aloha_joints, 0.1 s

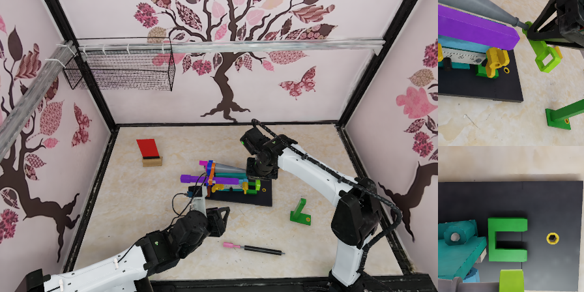R joints 35 108 97 -64 9 42, 354 -87 145, 29 2 -96, -13 -99 -6, 12. L joints -62 52 32 -7 -19 -50, 199 53 188, 70 -58 -43, -27 -76 59, 38. Camera -126 64 894, 64 -1 -77, -3 -100 0
[-1.078, 0.914, 0.555, -0.115, -0.332, -0.880, 0.42, 0.611, 1.892, 1.692, -1.118, 0.156, 0.733, 0.13]

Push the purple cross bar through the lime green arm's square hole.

[-1.078, 0.914, 0.555, -0.115, -0.332, -0.880, 0.42, 0.623, 1.909, 1.715, -1.129, 0.165, 0.747, 0.00]
